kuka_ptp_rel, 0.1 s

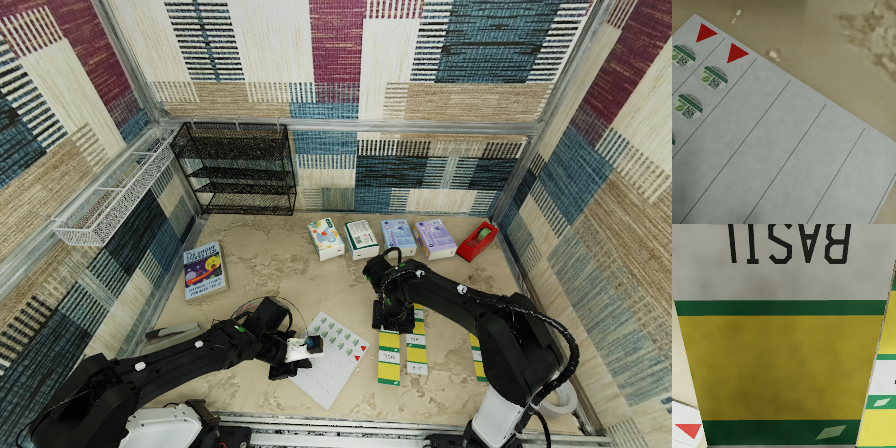R joints 36 101 71 -60 1 41, 256 -126 58, -1 -1 -100, -10 -99 1, 51. L joints -35 71 31 -24 30 47, 160 87 54, 0 -63 -78, -100 -2 1, 0. Camera -102 -1 834, 69 3 -72, 3 -100 -1

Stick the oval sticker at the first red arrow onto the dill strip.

R: PTP_REL {A1 -0.02, A2 0.59, A3 -0.92, A4 1.43, A5 0.00, A6 -0.02}
R: GRIP(44.6)
L: PTP_REL {A1 0.02, A2 0.82, A3 -0.74, A4 1.64, A5 0.01, A6 0.05}
